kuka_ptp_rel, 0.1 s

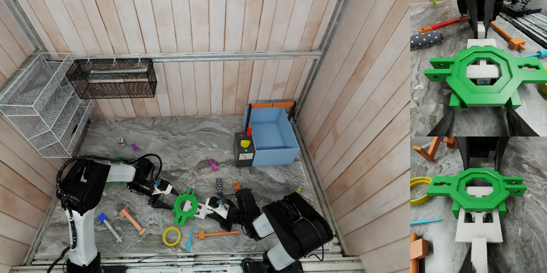R joints 23 90 9 41 -40 -29, 206 -99 24, 28 82 -50, 94 -33 0, 14. L joints -18 123 63 -32 65 92, 266 53 21, -31 -85 -43, -94 34 0, 61. Camera -115 -96 903, 63 1 -78, -2 -100 -3

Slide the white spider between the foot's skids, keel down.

R: PTP_REL {A1 0.47, A2 0.52, A3 0.27, A4 0.51, A5 0.33, A6 0.38}
R: GRIP(0.0)
L: GRIP(60.3)
